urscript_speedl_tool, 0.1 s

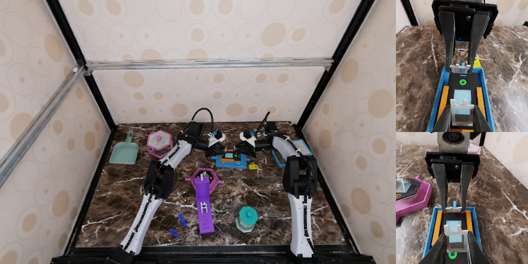R 193 812 624, -92 38 11, 10 -5 99, 25. L 124 829 624, 93 36 -6, -5 -2 -100, 25. Camera 907, -1 74 67, 100 1 0

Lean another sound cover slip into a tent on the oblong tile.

speedl(in_tool([0.000, 0.000, 0.000, 0.00, 0.00, 0.00]), a=5) # right
rq_move(197) # right
speedl(in_tool([0.000, 0.000, 0.000, 0.00, 0.00, 0.00]), a=5) # left
rq_move(199) # left
